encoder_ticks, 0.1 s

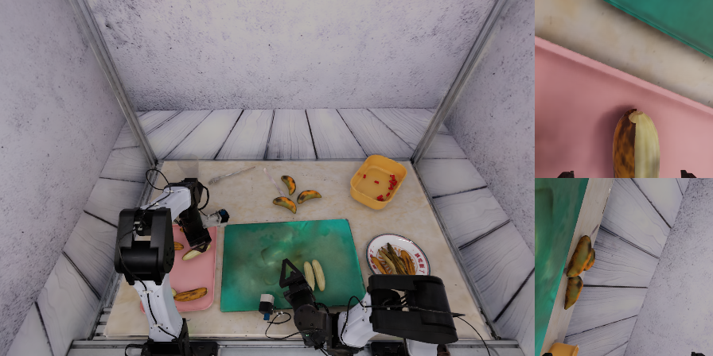R joints 82 107 26 67 65 -96, 200 5 118, 96 26 -10, 1 33 94, 71. L joints -1 111 75 -59 2 60, 326 297 45, -8 -3 -100, -86 -50 9, 55. Camera -133 63 888, 66 1 -75, 0 -100 -1
2981,3268,2348,2809,2791,954,71,2039,3312,2905,1376,2073,2730,55

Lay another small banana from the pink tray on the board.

2981,3268,2348,2809,2791,954,72,2032,3321,2860,1435,2071,2710,56
